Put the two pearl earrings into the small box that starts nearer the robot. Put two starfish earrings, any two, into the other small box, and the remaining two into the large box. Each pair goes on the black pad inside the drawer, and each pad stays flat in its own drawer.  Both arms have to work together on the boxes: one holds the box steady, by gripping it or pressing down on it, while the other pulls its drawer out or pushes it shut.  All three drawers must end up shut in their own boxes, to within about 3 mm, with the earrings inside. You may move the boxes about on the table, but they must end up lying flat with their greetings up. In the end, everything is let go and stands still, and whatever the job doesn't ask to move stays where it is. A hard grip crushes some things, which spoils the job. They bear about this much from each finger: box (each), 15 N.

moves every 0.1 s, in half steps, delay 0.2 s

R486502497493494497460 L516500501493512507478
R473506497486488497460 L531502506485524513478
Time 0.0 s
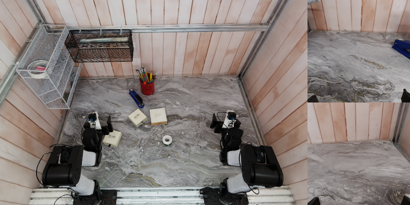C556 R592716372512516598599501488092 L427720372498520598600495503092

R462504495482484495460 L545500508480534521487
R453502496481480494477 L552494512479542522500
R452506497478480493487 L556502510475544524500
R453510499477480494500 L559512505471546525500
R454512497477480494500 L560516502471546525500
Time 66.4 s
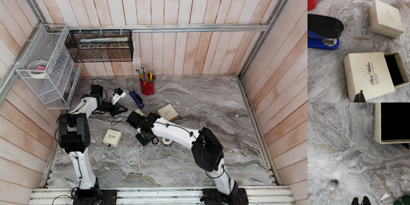C556 R489728345489598518575496566007 L461725387580557516546457422000

R472482573512496514500
R479504561506496508500
R477508555505494507500
R478498539503494508500
R479490534504494509500
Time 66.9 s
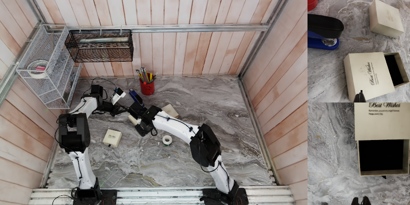C556 R486727357484596524575496566007 L461725387580557516546457422000

R479484529502496511500
R479486529502496511500
R481490528501496509500
R485492525501496509500
R484490523501496509500
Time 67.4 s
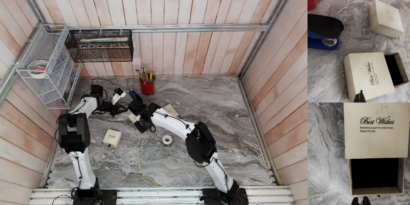C556 R485729363483595525575496566007 L461725387580557516546457422000

R486488522503496508500
R482488523503496508500
R484486516503496508500
R486484512500496507500
R488482508500498507500
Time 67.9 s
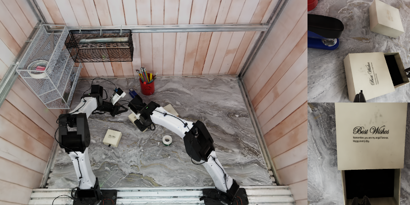C556 R484731366483595525575496566007 L461725387580557516546457422000

R488482508500498507500
R492484506500498507500
R491484504500498507500
R492486506500498507500
R493486505
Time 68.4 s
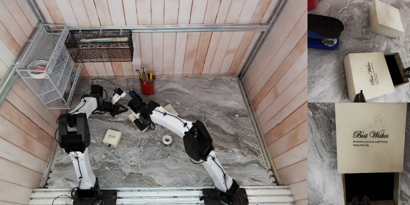C556 R484731367482595525575496566007 L461725387580557516546457422000

R495490503
R496494501
R497494502
R497494502
R497494502
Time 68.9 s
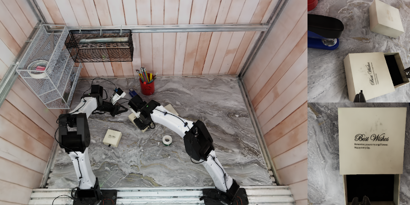C556 R483730367480595524574498567007 L461725387580557516546457422000

R498494501
R498494501
R498494501
R500496500
R500496500
R500496500
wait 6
R499516503
R498532508
R498542508
R502548506
R505550504
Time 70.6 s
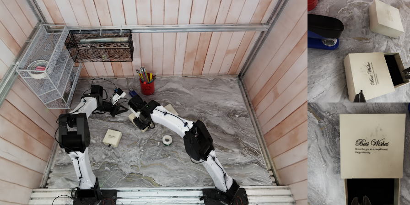C556 R482730368478594526574499567007 L461725387580557516546457422000

R506550501
R507548500495500493514
R506542498495500493511
R506540498495500493506
R506540498495500493500
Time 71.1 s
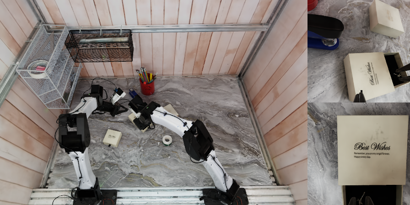C556 R482732369477594527574499567015 L461725387580557516546457422000

R506540498495500493500
R506540498495500493500
R508508494495500493500
R512470492497500495500
R511430485
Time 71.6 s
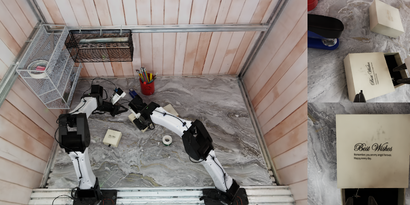C556 R482734369478594526574499567018 L461725387580557516546457422000

R507404483
R507416468494514499507
R508432455488530496507
R505454441485542496500
R503474430483548493500
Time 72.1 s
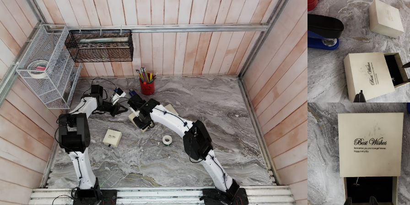C556 R483728368481595524576499565023 L461725387580557516546457422000

R506496425479554490500
R509498428479556490500
R508506434480558489500
R509514433479560488500
R509516433478560486500
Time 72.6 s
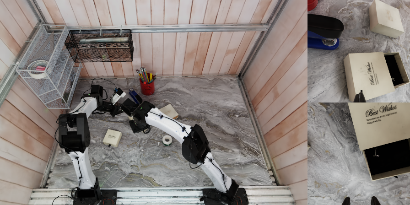C556 R480724356488598518590504543025 L461725387580557516546457422000

R510514430478560486500
R508510431479558488500
R509510428478558489500
R506514425478554489500
R505518423480550489500
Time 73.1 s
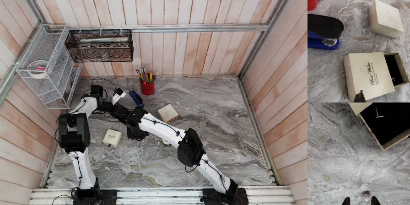C556 R479727345497600509599502512025 L461725387580557516546457422000

R504526422484536491500
R508530424489524491500
R506522435494514495500
R495488462502510503500
R492472474506508508500
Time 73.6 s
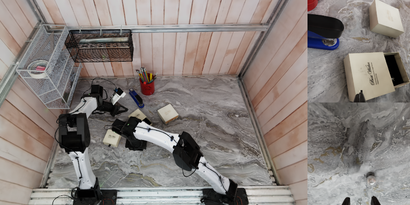C556 R480736331506600498599494490025 L461725387580557516546457422000

R492466478506506508500
R497472475503504505500
R499476474
R502480474
R503478476
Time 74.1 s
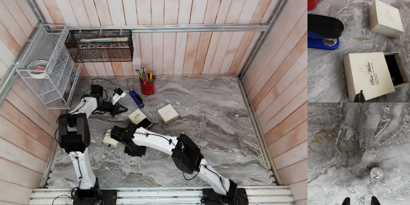C556 R478739326505600498599495488025 L461725387580557516546457422000

R501474477
R501472477503502505500
R502468482503502505500
R503466486
R502464492
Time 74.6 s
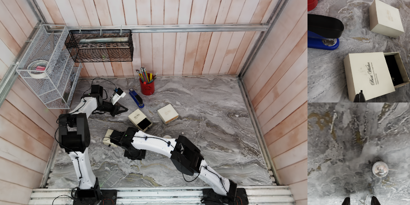C556 R478742323505600498599495488025 L461725387580557516546457422000

R504466492
R507466493
R505470494
R507480495
R509496496
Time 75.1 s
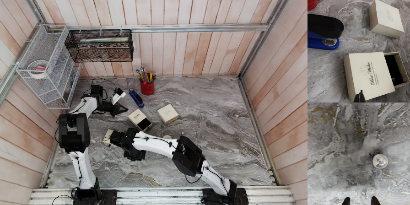C556 R477739322502600499599498487025 L461725387580557516546457422000

R508504497
R504506499
R503506501
R501506502
R501504502
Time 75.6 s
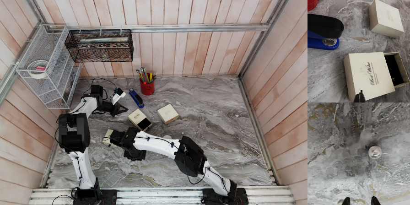C556 R478736322502600499599498487025 L461725387580557516546457422000

R501504502
R501504502
R501504502
R501504502
R500504500
R500504500
R500504500
R500504500
R500504500
R500504500
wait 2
R500516500
R503530501
R501534502
R497530502
R490522507
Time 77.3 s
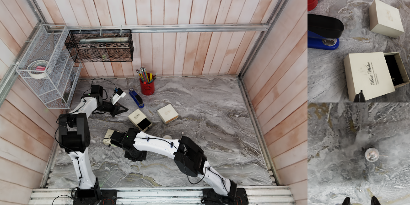C556 R479739321504600499599496487025 L461725387580557516546457422000

R492520506
R493518505
R495518503
R495514503500500500495
R495514503500500500495
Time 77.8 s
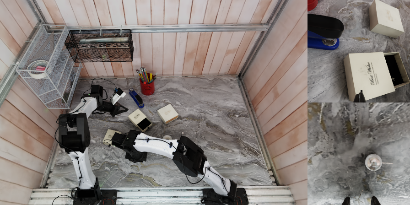C556 R479742321503600499599497487025 L461725387580557516546457422000

R498512504500500500495
R495508503500500500495
R495506503500500500495
R498506504500500500495
R497504502500500500495
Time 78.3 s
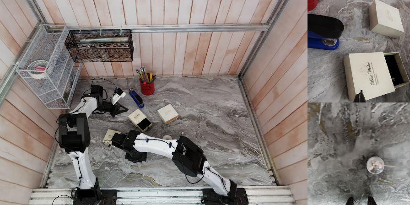C556 R479743321503600499599497487016 L461725387580557516546457422000

R498504504500500500495
R499504503500500500495
R499504503500500500495
R499504503500500500495
R498504501500500500495
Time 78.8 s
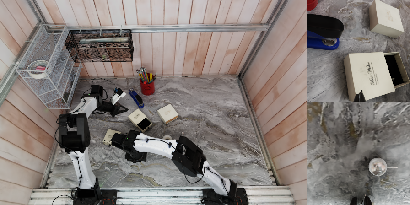C556 R479743322503600500599497487010 L461725387580557516546457422000

R500504500500500500508
R500470500
R499438503
R502420513504492502500
R509410523507484503500
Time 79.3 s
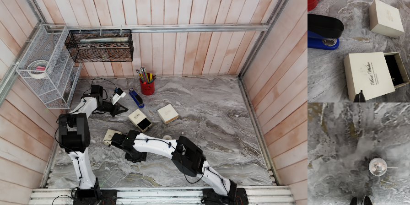C556 R478743322503600499599497487010 L461725387580557516546457422000

R518428534510472500500
R525434546514462503500
R523440557519456506500
R518438561521450510500
R513432561524448513500
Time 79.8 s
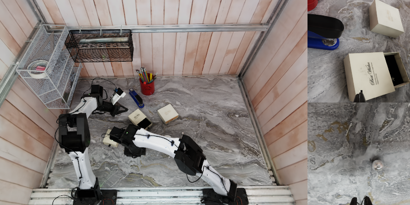C556 R478735327503600504600497500010 L461725387580557516546457422000

R507428566525446515500
R505430567526446516500
R505432567526446516500
R504432565526446516500
R499430566527444518500
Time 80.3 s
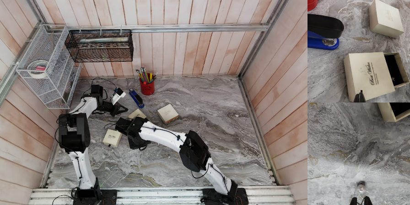C556 R482731338499599513595497530010 L461725387580557516546457422000

R499432566527444518500
R498436564527444518500
R497444570523454518500
R496452576518464519500
R495464574514476517500
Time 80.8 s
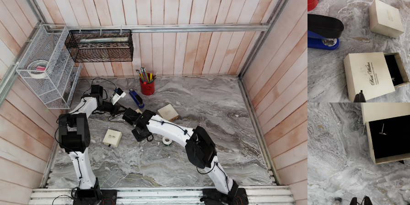C556 R485729351490597521582496557010 L461725387580557516546457422000

R492474566510484515500
R485482556507490514500
R482488534504492512500
R487490526502494511500
R485484525504496512500
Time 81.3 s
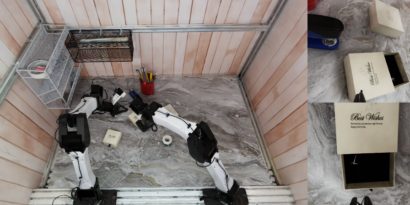C556 R488728364485596525575495565010 L461725387580557516546457422000

R485480527504496512500
R486480529502498513500
R487482526504498512500
R489484522502498511500
R488482518502498511500
